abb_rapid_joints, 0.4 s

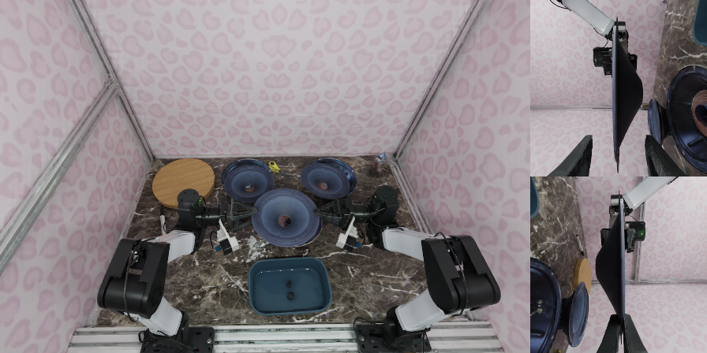R joints 6 90 37 53 -82 -91, 295 -104 235, 3 100 0, 1 0 100, 2. L joints -9 91 37 55 81 90, 291 91 231, 1 -100 1, -1 -1 -100, 49. Camera -118 65 906, 64 -1 -77, -2 -100 0
T_ROB_R: MoveAbsJ [5.7,90.2,36.7,52.8,-81.8,-91.0], vmax, fine, tool0;
T_ROB_R: g_MoveTo 1.9;
T_ROB_L: MoveAbsJ [-9.2,90.9,36.9,54.5,80.5,89.6], vmax, fine, tool0;
T_ROB_L: g_MoveTo 49.3;

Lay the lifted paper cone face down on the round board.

T_ROB_L: MoveAbsJ [-9.7,91.3,37.4,54.5,78.6,89.7], vmax, fine, tool0;
T_ROB_L: g_MoveTo 50.4;
